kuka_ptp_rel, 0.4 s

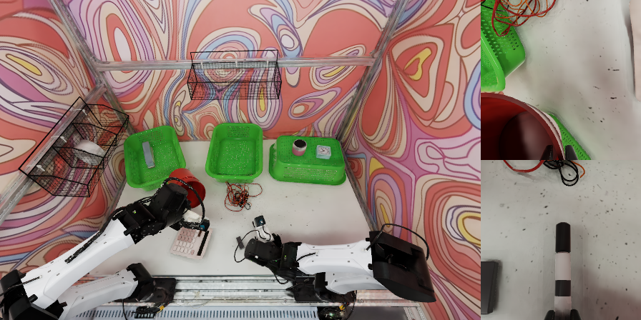R joints 74 69 23 -16 35 44, 161 -103 52, 66 21 -72, 33 -94 2, 10. L joints -40 58 47 -44 -16 83, 234 164 173, 60 -15 -78, -68 41 -60, 7. Camera -122 -52 853, 65 3 -76, 0 -100 -3

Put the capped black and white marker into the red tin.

R: PTP_REL {A1 -0.21, A2 -0.10, A3 -0.18, A4 0.24, A5 -0.14, A6 -0.18}
R: GRIP(5.2)
L: GRIP(0.0)
